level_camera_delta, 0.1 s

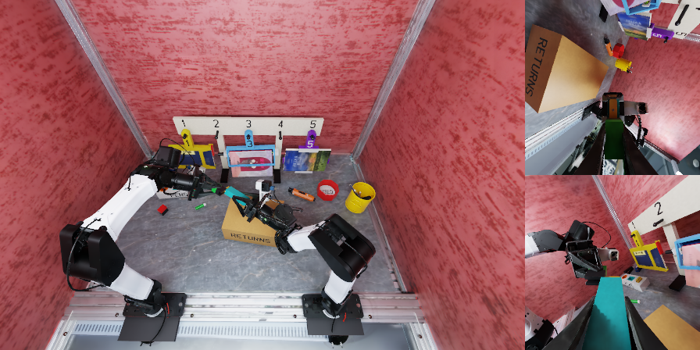R -84 651 431, -84 -16 52, 38 50 77, 34. L -159 625 448, 89 45 10, 39 -85 35, 20. Camera 881, 0 77 63, 100 0 0

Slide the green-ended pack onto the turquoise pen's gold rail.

R499500499500500499466 L504505504500500500480
